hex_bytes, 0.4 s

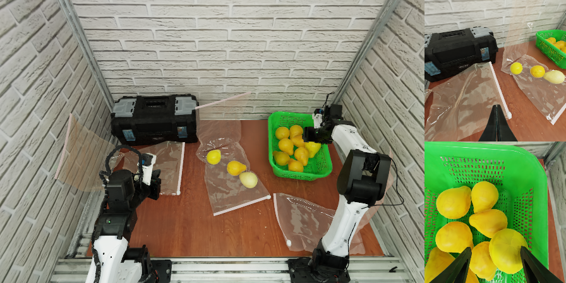R 463 766 649, 3 85 53, 100 0 -6, 67. L -189 655 392, 30 41 86, 94 1 -34, 0. Camera 883, 0 78 63, 100 0 0

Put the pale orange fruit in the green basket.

7AD75947F81A7CA7B81AA800800800800800800FFF
